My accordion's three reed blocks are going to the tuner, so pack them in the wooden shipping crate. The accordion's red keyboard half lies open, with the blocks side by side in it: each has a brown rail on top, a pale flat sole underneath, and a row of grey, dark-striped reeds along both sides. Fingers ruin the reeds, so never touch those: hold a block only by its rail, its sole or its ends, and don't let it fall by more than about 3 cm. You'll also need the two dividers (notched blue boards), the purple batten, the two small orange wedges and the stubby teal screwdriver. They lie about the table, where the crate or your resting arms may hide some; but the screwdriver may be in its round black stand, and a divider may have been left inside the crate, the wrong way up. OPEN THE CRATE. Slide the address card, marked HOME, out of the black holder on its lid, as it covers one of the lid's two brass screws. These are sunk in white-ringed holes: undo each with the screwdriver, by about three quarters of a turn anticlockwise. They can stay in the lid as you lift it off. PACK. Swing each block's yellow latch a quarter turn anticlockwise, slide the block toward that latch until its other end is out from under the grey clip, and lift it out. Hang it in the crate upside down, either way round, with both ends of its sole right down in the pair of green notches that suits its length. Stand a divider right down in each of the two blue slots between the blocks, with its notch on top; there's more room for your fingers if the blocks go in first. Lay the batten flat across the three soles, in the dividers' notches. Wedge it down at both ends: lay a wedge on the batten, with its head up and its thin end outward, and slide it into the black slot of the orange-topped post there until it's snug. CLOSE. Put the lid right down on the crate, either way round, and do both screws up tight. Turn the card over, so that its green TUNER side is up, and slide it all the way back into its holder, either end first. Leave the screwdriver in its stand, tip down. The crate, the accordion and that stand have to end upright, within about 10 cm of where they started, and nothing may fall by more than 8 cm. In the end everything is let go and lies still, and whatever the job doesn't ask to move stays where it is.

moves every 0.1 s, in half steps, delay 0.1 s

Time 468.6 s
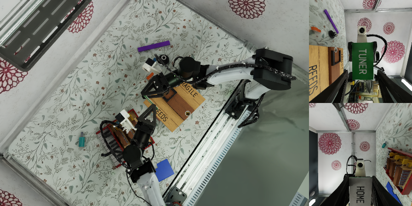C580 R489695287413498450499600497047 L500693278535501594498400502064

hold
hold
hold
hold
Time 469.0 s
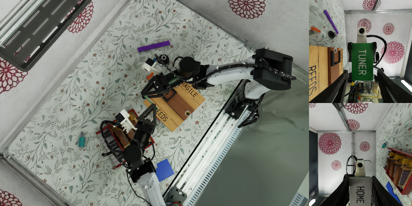C580 R489695287413498450499600497047 L500693278535501594497400502064

hold
hold
L502502499500500500479
L500502500500500500479
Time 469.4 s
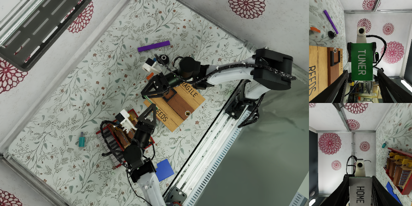C580 R489695287413498450499600497047 L500693278534501594497400502060

L500502500500500500488
hold
hold
hold
L500500500500500500506
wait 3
R500500500502500499515
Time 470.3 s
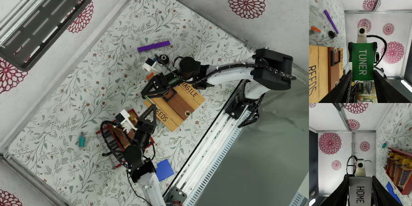C580 R489694286413498450499600497047 L500693278534501594497400502047

R500502500502500499515
R500500500500500500509
R500496500
R500494500
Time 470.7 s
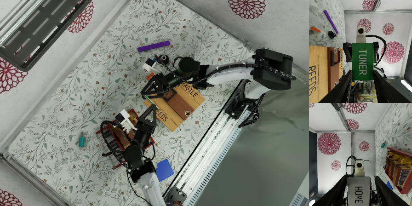C580 R489695286413499450500600497061 L500693278534501594497400502047

R500494500
R515496508
R529496515
R557496520
R581492520
R570490511501496504500
R572488498502494506500 L495506507495500504500
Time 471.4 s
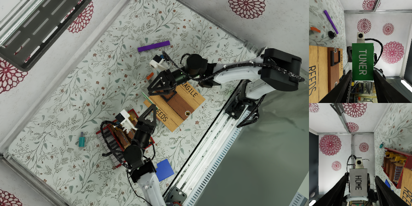C580 R496695291412499453500600496061 L500693278534501594497400502047

R577496492503494503500 L492512512491500511500
R566502491501494502500 L492512512491500511500
R552498493501494502500 L484516521486500520500
R539506493 L479524528481500527500
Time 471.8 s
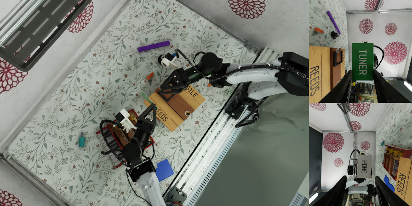C580 R506692291412496452496600498061 L499695279534505594500400505047

R530516495499496496500 L472534538473500536500
R522514495499496496500 L469548540469498540500
R512514495499496496500 L469568540461498541500
R509516498499496496500 L470582536457498542500
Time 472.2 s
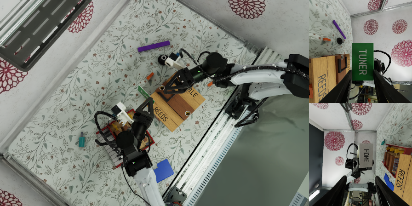C580 R510691290413495452495600498061 L495695285532518593516402513047

R509516498498498494500 L472584535456500543500
R509516498499498496500 L469580532455500546500
R506512498 L468580530455500546500
R504506499 L468580527455500546500
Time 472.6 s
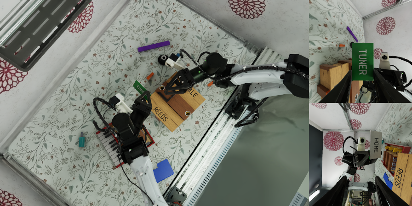C580 R511693290413496451497600498061 L491704292525540588535411531047

L467582526457500545500
L466582524457500545500
L466582524457500545500
L463578524457500548500
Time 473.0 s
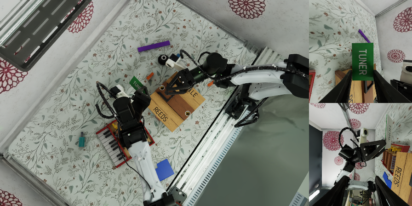C580 R511693290413496451497600497061 L487713299514560579552428545047

L463578524457498548500
L460578521457498548500
L459582520455498546500
L457582518455498546500
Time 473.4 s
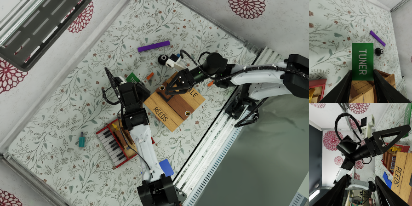C580 R511693290413496451497600497061 L482723306499574567566450556047

L459584517455498546500
L459582514455498546500
L469562500465498533500
L469556495468498530500
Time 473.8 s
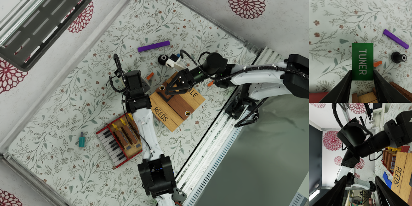C580 R511693290413496451497600497061 L478733312483582555573474563047

L471552491470498526500
L472548501472498526500
L479548497476500521500
L487546488479500515500
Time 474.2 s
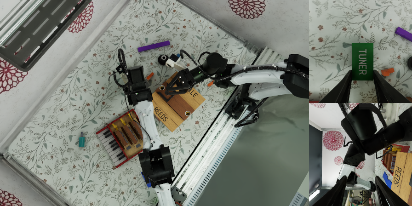C580 R511693290413497451497600497061 L475739315473584547575488565047

L489540484482500510500
L490532485487500506500
L491532487488500505500
L492534488490500506500
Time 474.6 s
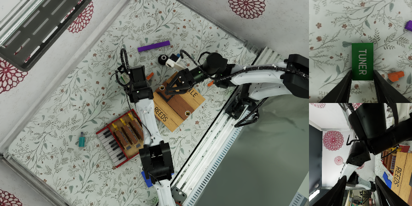C580 R511693290413497451497600497061 L474743314470585543576494565047

L494530490491500505500
L494536490490500503500
L497540487490500503500
L495540485489500502500
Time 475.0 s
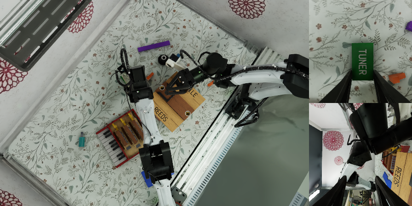C580 R511693290413497451497600497061 L474744315469584543576494565047

L495534485490500503500
L497530484490500503500
L497528484490500503500
L497528484489500502500
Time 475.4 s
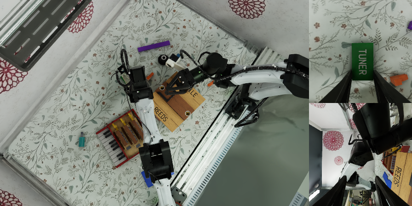C580 R511693290413497451497600497061 L474745315469584544575494565047

L497528484489500502500
L498526486489500502500
L500518487491500502500
L499506490
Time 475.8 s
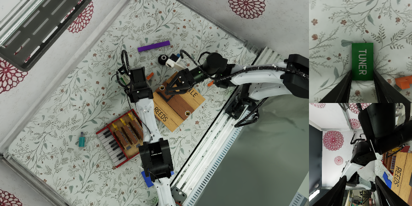C580 R511693290413497451497600497061 L473748314468585541576497565047

L499502493
L500502494
L500502494
L499502496
L499502496
L499502496
L500502497
L499502496
L499502496
L499502496
L502502496
L502502496499500498515
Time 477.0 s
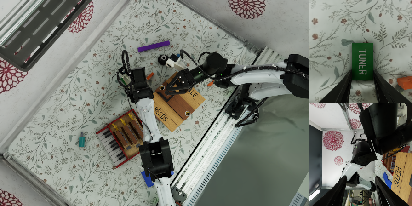C580 R511693290413497451497600497061 L473748314467585540576498565047

L502502496499500498515
L500500500502500499510
L504498505
L504500505
